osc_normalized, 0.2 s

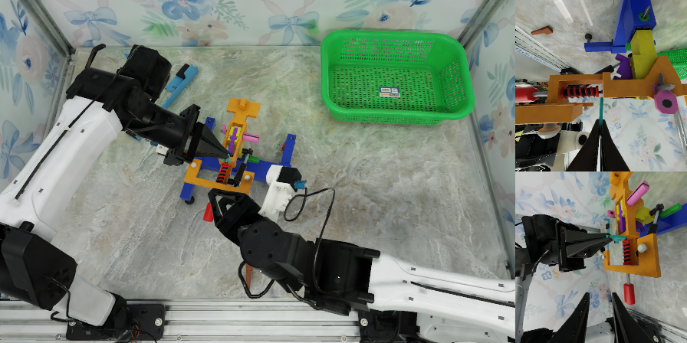R 188 68 276, 68 63 -36, -13 -38 -91, 31. L 285 73 254, -13 -79 -60, 97 -23 9, 3. Camera -2 0 844, 39 1 -92, 0 -100 -1

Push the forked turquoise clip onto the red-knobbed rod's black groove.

[0.000, 0.000, 0.000, 0.000, 0.000, 0.000, 0.32, -0.003, 0.005, -0.002, 0.000, 0.000, 0.000, 1.00]
